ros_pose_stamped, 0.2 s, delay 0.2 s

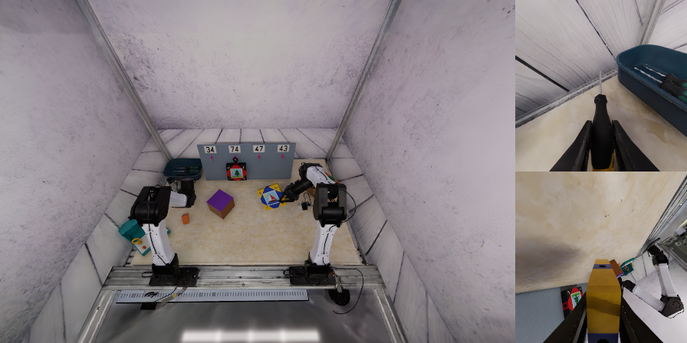R 335 -193 126, -15 72 -68, -82 29 49, 30. L 441 432 56, 51 76 -39, 83 -56 -2, 25. Camera -142 -67 893, 66 0 -75, 0 -100 0
right_pose: {position: {x: 0.3352, y: -0.1930, z: 0.1256}, orientation: {x: -0.458, y: 0.792, z: 0.382, w: 0.126}}
right_gripper: {position: 0.0299}
left_pose: {position: {x: 0.4409, y: 0.4319, z: 0.0556}, orientation: {x: -0.740, y: -0.386, z: -0.485, w: 0.263}}
left_gripper: {position: 0.0250}

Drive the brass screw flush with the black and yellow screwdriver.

right_gripper: {position: 0.0000}
left_pose: {position: {x: 0.4377, y: 0.4338, z: 0.0443}, orientation: {x: -0.741, y: -0.388, z: -0.480, w: 0.263}}
left_gripper: {position: 0.0000}
